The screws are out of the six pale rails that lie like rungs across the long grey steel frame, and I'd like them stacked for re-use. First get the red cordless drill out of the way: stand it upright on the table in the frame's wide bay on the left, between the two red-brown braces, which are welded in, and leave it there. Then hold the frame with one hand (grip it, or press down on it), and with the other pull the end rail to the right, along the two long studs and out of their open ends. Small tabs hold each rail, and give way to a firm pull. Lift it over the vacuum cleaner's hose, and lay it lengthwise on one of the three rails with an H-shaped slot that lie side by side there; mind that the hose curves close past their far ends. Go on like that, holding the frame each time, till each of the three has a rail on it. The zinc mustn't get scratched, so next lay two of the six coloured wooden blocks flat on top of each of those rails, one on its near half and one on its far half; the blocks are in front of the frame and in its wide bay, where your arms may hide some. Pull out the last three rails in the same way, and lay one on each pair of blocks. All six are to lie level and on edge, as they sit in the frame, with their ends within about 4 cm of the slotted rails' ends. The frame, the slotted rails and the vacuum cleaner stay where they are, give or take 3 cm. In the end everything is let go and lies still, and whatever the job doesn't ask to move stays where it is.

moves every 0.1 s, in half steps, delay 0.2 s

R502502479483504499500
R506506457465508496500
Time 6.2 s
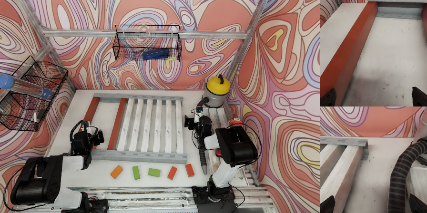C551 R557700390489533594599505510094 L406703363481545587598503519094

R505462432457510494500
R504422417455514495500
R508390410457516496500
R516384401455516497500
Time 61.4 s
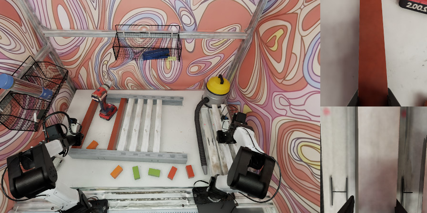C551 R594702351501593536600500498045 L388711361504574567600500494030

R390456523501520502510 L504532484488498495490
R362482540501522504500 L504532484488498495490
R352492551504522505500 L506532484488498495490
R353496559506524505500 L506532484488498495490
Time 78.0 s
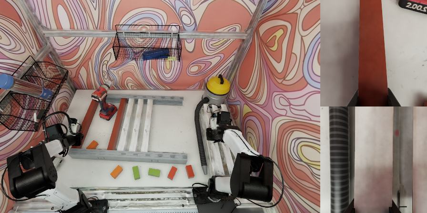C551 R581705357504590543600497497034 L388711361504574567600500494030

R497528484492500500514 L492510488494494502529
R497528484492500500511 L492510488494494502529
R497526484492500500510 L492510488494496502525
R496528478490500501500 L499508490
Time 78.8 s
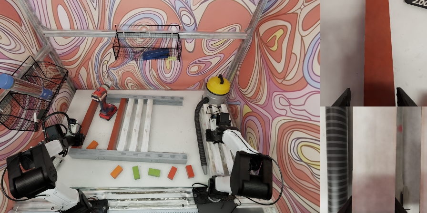C551 R580708356503591542600498497045 L386712360502576565600501496057

R493420442482500501500 L489462455495476525500
R496376451490500501500 L490442459500476527500
R485376444496500499514 L496446466501480523500
R471400425491498498514 L498460465499482517500
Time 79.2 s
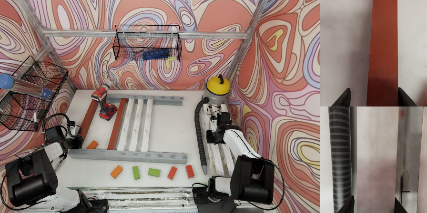C551 R580699351502593536600499498045 L384709354489577562599511505057

R446450389483498499508 L535478462481494508494
R428478371481498499500 L571486460466508498494
R419504363484502501500 L615494459442534494500
R425526362484508501500 L633492462423554494500
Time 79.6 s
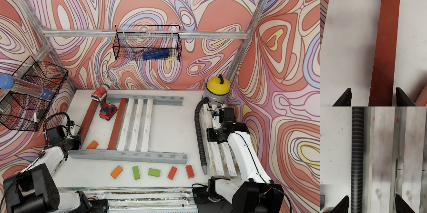C551 R574687343501593537600498502058 L387704349481579559598518508054

R427548367484508503500 L619492466414568492500
R430556379486510502500 L599504460406576493500
R439562395488508502500 L553510461414570492500
R448562411490506501500 L524504470424566491500
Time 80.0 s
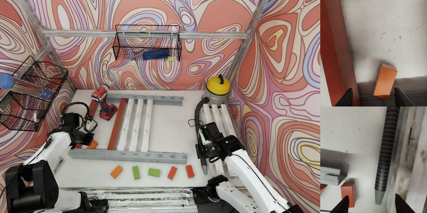C551 R557690323495595532599500513058 L406701350496594535596513475052

R473552437493508498500 L505500482447550491500
R485536458497506497500 L497498490464536490500
R498516486503510497500 L497496484478520490500
R502504499506510498500 L503496482485512492500
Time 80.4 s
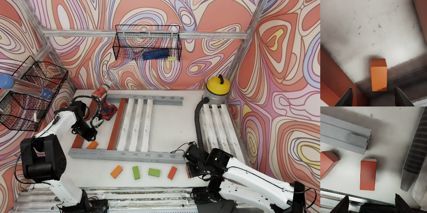C551 R547701306493597523597502523058 L407702352502600502584499446052

R506498507506510498500 L510496484489508493500
R508498506506506498500 L514496490493506492500
R508498506505504496500 L513496496496504493500
R510498505503504497500 L511496497496504493500
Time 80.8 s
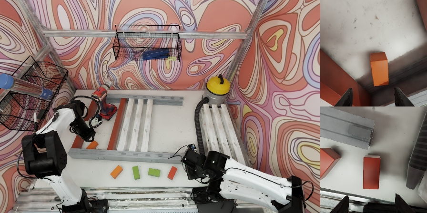C551 R546702306493597524598502520058 L406702350503600497582496444052

R507498504 L510498497496504495500
R507498502 L508500498
R506498500 L506500498
R504498499
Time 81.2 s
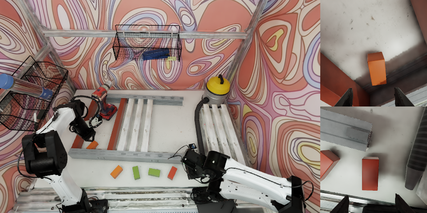C551 R546702306494597525598501519058 L407702350505600496582494442052

R503498497
hold
hold
hold
